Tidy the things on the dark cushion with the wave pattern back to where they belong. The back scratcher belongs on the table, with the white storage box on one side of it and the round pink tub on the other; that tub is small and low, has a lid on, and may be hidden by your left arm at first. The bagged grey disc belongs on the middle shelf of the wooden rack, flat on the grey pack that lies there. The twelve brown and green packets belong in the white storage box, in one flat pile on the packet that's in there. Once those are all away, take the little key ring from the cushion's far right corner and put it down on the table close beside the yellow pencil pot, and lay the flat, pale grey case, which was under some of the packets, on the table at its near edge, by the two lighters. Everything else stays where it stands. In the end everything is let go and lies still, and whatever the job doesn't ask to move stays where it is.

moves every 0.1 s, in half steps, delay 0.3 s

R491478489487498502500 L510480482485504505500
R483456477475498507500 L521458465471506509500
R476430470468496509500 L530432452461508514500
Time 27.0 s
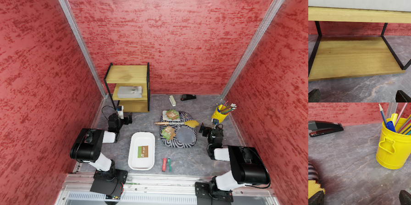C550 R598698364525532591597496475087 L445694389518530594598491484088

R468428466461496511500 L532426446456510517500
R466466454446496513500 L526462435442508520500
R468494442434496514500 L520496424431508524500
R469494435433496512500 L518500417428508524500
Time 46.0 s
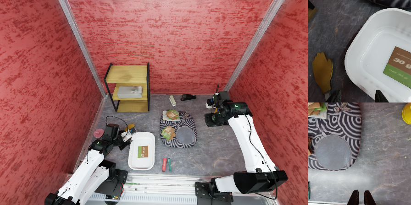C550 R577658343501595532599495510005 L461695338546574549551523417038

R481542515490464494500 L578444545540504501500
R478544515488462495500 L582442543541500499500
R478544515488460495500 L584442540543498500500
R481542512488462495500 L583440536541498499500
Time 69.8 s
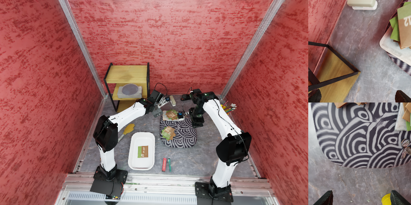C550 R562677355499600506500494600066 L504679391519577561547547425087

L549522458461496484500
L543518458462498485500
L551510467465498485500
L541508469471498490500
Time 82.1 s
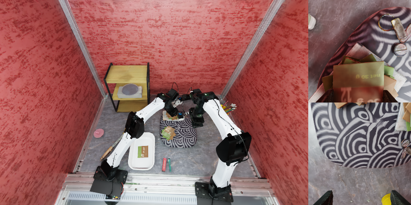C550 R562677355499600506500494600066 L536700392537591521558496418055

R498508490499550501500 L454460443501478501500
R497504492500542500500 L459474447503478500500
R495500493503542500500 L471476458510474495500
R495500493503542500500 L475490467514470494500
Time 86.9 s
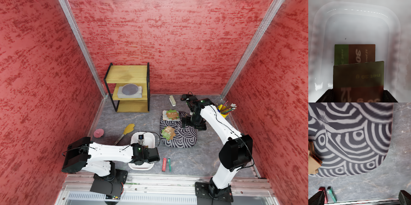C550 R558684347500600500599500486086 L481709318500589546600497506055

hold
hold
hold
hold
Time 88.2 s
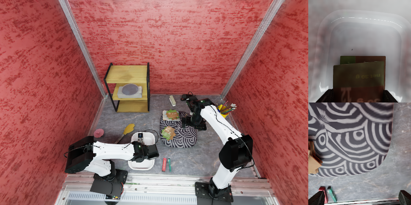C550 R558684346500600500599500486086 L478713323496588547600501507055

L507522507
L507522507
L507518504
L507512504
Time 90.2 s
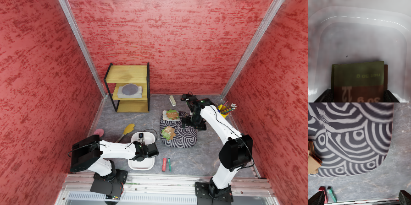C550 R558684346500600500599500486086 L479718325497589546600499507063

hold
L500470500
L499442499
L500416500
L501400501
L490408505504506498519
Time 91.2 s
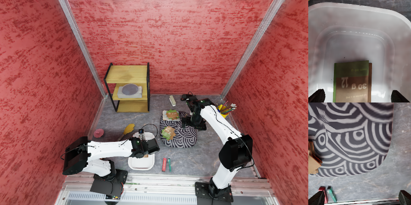C550 R558684346500600500599500486086 L481704327501588548600495506082

L485454543519546490500
L491466546521552489500
L500466548522556487500
L507462552525560484500
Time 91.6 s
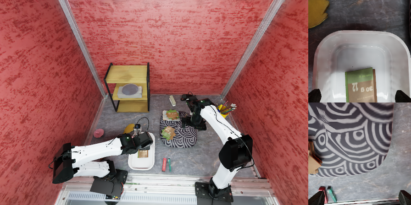C550 R558684346500600500599500486086 L475696332508585552600493496087

L513458552526564483500
L517454550527568481500
L520452550530570481500
L524448548533570478500
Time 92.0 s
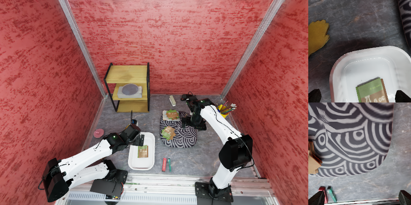C550 R558684346500600500599500486086 L469693340522581555597489478087

L525446547534572477500
R473504506500512500500 L525446547534572477500
R447506509500524500500 L525444547534572477500
R426508514500534500500 L526430550538572475500
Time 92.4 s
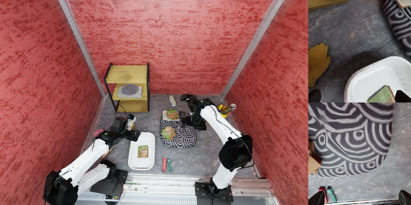C550 R558684346500600500599500486086 L465690349539575554589485456087

R416502519504540501500 L524418554544572475500
R419498522506546502500 L520416553544570475500
R420498520506548502500 L517422547544568475500
R420498520506548502500 L512428540540566474500
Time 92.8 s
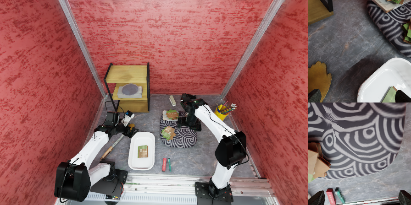C550 R550687347501600497598499478086 L463689356558568545573481435087

R422500519504548501500 L510436533535564475500
R446496513503538500500 L512446516529550480500
R455496508501534501500 L513450509526546480500
R463494505500532500500 L511454502520540480500
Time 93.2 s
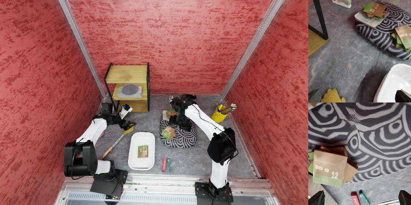C550 R537689350500600499592500460086 L462682367575556536551486415087

R462494506500528500500 L506454511517536481500
R462494504500524500500 L507462507516530482500
R473500500500520500500 L507462501513528482500
R482502500500516500500 L508464500512524484500
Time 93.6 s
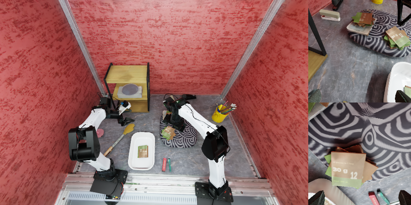C550 R529690352499600500584500446086 L461679372584549525533492406087

R486504501501514499500 L507464504510522482500
R485506502501510499500 L506466502507520483500
R480506504503510500500 L506466502507518483500
R481506507504508501500 L504466504506516484500
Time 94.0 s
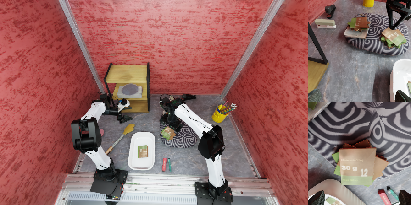C550 R525691352499600499579500439086 L460677374588545517521497402087

R484502509504508501500 L506468500503514484500
R489498509504506501500 L507470495502508486500
R492496506 L509474492499504486500
R492492506 L509474492499502486500
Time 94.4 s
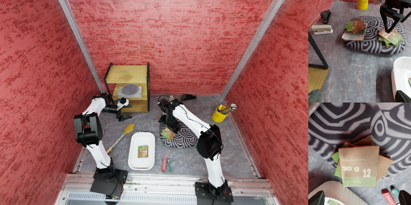C550 R523693352500600498577499436086 L460676377590542511512500401087

R492492506 L510474495498500487500
R493492505 L508476497498500487500
R496492504 L506478500498500490500
R497496503 L504484501501500493500
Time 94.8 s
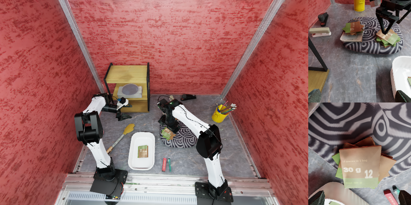C550 R523694352500600498576499435086 L460675376591541509509501400087

L501492501
hold
hold
R504502498 L500504500
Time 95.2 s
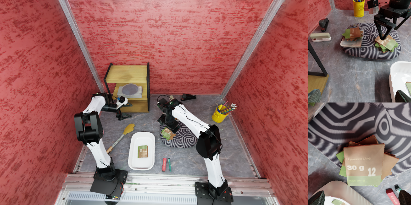C550 R522693353499600500576501435086 L461672376593537509509501400087

R504502498 L500504500
L500504500
L500504500
L500504500
L500504500
L500504500
L500504500
L500504500
hold
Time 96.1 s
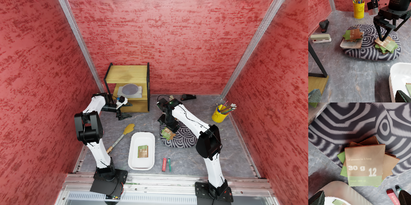C550 R522693353499600500576501434086 L461672376593536509509501400087

hold
hold
hold
hold
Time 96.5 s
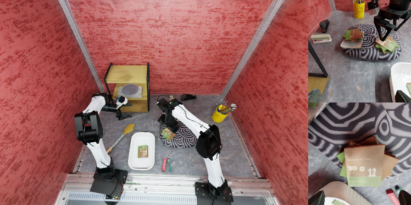C550 R522693353499600500576501434086 L461672376593536509509501400087

hold
R506516502500498494489
R509528505498498490489
R510538506498498487494
R506532508498498490500
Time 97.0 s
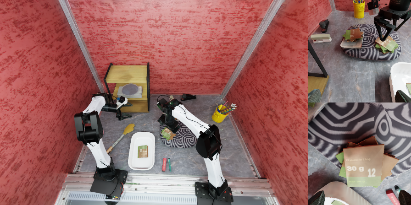C550 R522693353500600500576500434084 L461672376593536509509501400087

R503532505500498494500
R500528506
R498526506
R495522509
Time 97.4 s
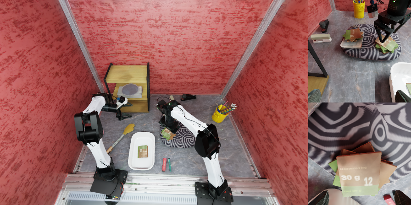C550 R524697353505600498575495435076 L461672376593536509509501400087

R494518510
R495520509
R495516509
R494510510
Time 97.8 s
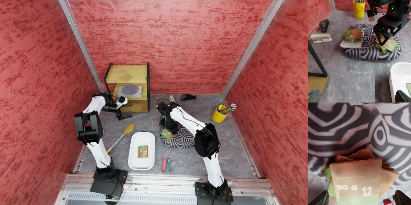C550 R525701352506600497575493435076 L461672376593536509509501400087

R494502510
R495500509
R496500507
R496500507
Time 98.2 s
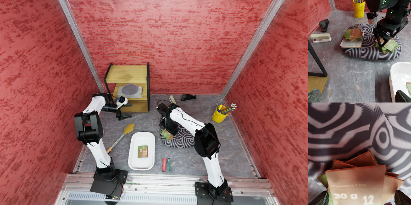C550 R525704352506600497575494435076 L461672376593536509509501400087

R498500506
R499498504
hold
hold
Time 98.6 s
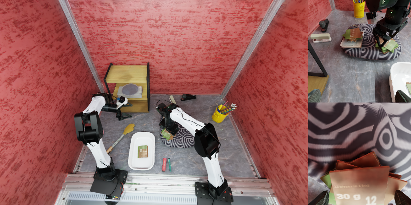C550 R524704353505600498576495435076 L461672376593536509509501400087

hold
R499500501500502500472
R499500501500502500472
R499498501500502500484
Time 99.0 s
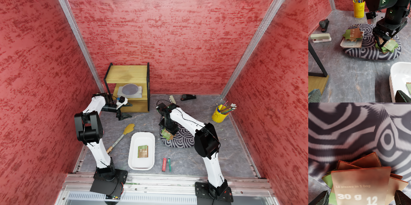C550 R524704353505600499576495435076 L461672376593536509509501400087

R499500501500502500493
R499500501500502500493
R500500500500500500493
hold
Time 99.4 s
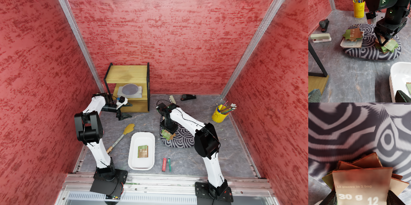C550 R524704353505600499576495435055 L461672376593536509509501400087

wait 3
R493474496
R485450490500496500490
R462452474501484501490
R445468454499472501490
R452490449494472500504
R445492451496468502500
R438494455498466506500
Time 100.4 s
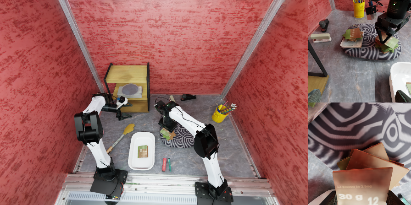C550 R520698353504600501578498438055 L461672376593536509509501400087

R440496460498466506490
R434502454498462506490
R426504450496460507504
R434504454496464507500
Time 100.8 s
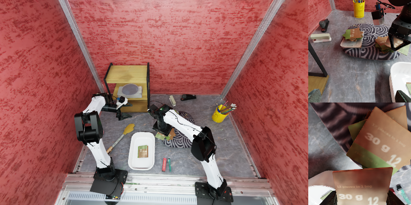C550 R511697346504600502587498451055 L461672376593536509509501400087

R428502455496462507500
R426502453496462507490
R434502457496464507490
R432502450495462506504
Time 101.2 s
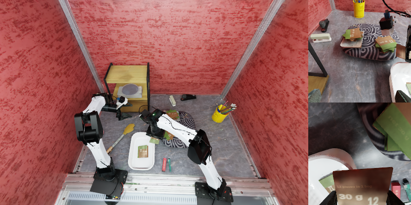C550 R500697339502600502595499468055 L461672376593536509509501400087

R430502449495460506500
R436502454495464506500
R446514455493466505490
R460524461492472500490
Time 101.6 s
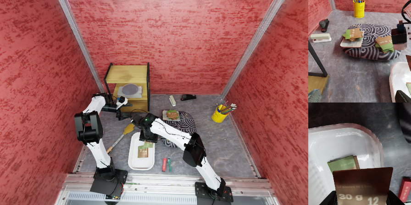C550 R489697332498600503599502486055 L461672376593536509509501400087

R467526471492476500504
R478530480493484499500
R488530484493490499500
R492526491493494499490
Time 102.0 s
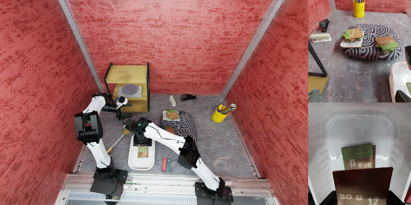C550 R480699327497600502600503501055 L461672376593536509509501400087

R494526492493494499490
R494528492493494499504
R493526493494496500500
R493524493494496500500
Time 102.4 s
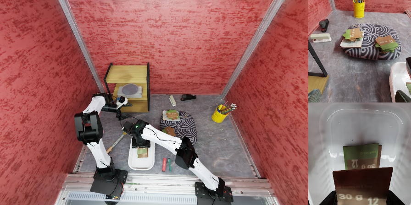C550 R479703325499600500600501505055 L461672376593536509509501400087

R493524493494496500490
R494522492494496500490
R494516492494496500504
R494510492495496503500
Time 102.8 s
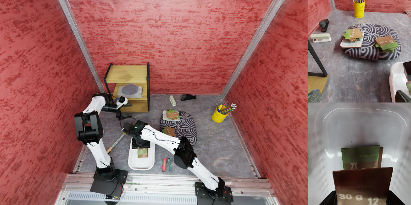C550 R478706326500600500600500506055 L461672376593536509509501400087

R494508492495496503500
R494506492495496503490
R495506490495496503490
R497506492496498502504
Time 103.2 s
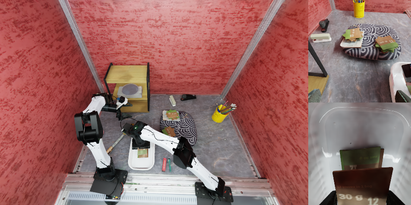C550 R478707326501600499600499506055 L461672376593536509509501400087

R498506493
R498502496
R500502497500500500490
hold
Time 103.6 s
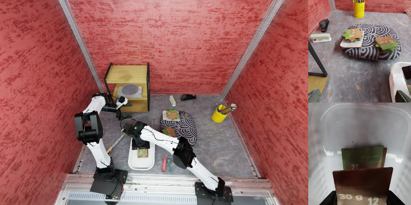C550 R478708325500600497600500507055 L461672376593536509509501400087

R501500499500500500504
R499496501
R499494501
R499494501501500501490
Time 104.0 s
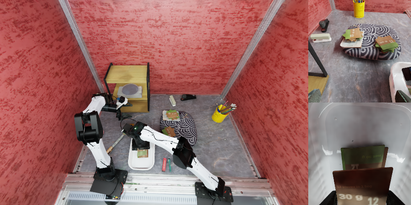C550 R478709324500600497600500507055 L461672376593536509509501400087

R503512503
R506524502501500501504
R506530502
R498506506503500505500
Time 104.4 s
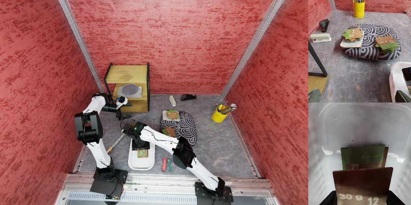C550 R478709324500600497600500507055 L461672376593536509509501400087

R491492510505500510490
R494490510506502508490
R499494507505502507504
R499492507505502507500
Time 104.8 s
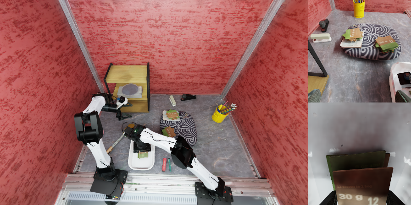C550 R480716323503600495600497508055 L461672376593536509509501400087

R498488509505502507500
R499492510505502507490
R499494510503502505490
R500492508503502505504
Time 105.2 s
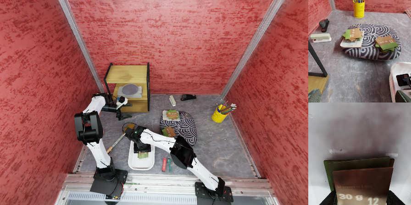C550 R480719323503600495600498508055 L461672376593536509509501400087

R499492507
R500492506503502503490
R500492506
R502492507501502501504
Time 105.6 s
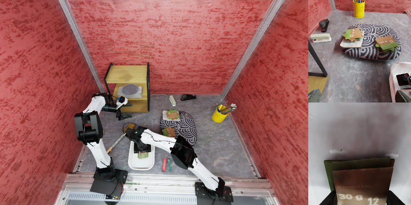C550 R480719323502600496600499508055 L461672376593536509509501400087

R500492506
R500492503501500501490
R500492503
R500494503501500501504
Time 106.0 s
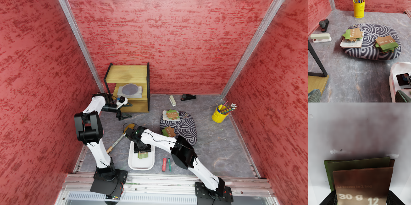C550 R480719323501600496600499508055 L461672376593536509509501400087

R500494503
R500494503501500501490
R500494503
R500494503501500501504
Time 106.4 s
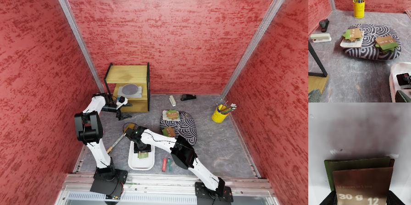C550 R480719323501600496600499508055 L461672376593536509509501400087

R500494503
R501496501500500500490
hold
R501498501500500500504
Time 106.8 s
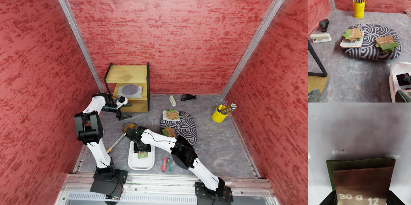C550 R479719324500600497600500508055 L461672376593536509509501400087

hold
R500498500500500500490
hold
R501500499500500500514
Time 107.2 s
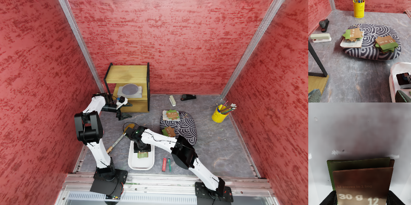C550 R479718324500600497600501507055 L461672376593536509509501400087

R501500499500500500514
R501500499500500500510
hold
R500504500
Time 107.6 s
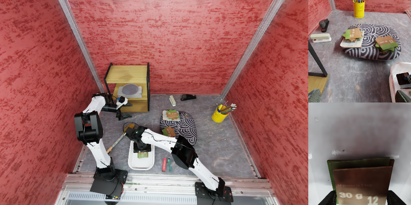C550 R479718324500600497600501507062 L461672376593536509509501400087

R500504500
R500476500
R500450500501500501500
R500424500
R500408500503500505500
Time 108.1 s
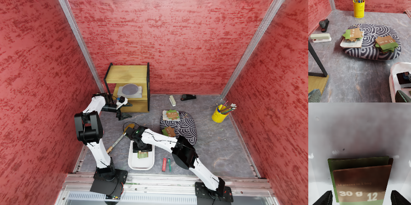C550 R479718324499600497600501507067 L461672376593536509509501400087

R509404502503498505500
R519408503
R542432519501492499520
R563454532500486497520
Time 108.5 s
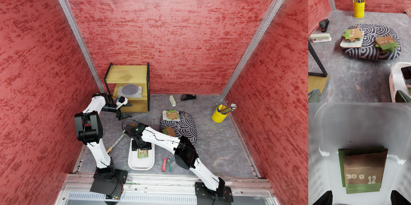C550 R478708324497600498600503508067 L461672376593536509509501400087

R558478525500486494511
R563488529500482494500
R560496532501478496500
R557498529500476497500
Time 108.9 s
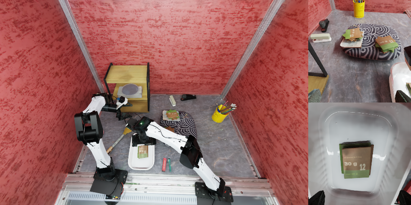C550 R484697328495600500599505510086 L461672376593536509509501400087

R559494539503476500500
R561490546504476501500
R553492539504476501500
R555490541503474500500
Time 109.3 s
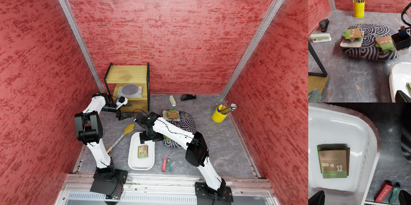C550 R495696332499600498598501518086 L461672376593536509509501400087

R559492542503472500500
R555494538501476499500
R557494538501476499500
R549494535503476500500
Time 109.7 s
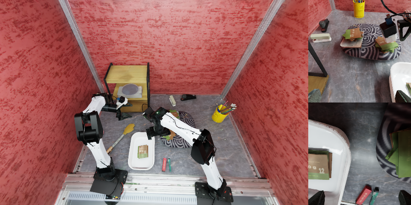C550 R505694339499600498596502527086 L461672376593536509509501400087

R545496527501478499500
R538496523501480499500
R530500521501482499500
R524504516500484500500
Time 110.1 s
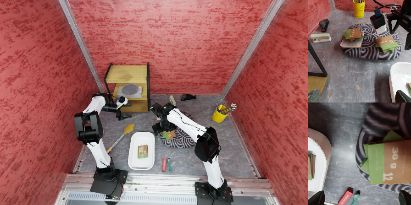C550 R515693346499600499594501535086 L461672376593536509509501400087

R519506512500488500500
R515506510500490500500
R512504511501492501500
R512504511501492501500
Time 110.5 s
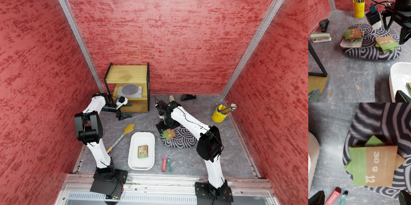C550 R521693349500600499591500542086 L461672376593536509509501400087

R512504511501494501500
R511502512501494501500
R505502510
R500502506
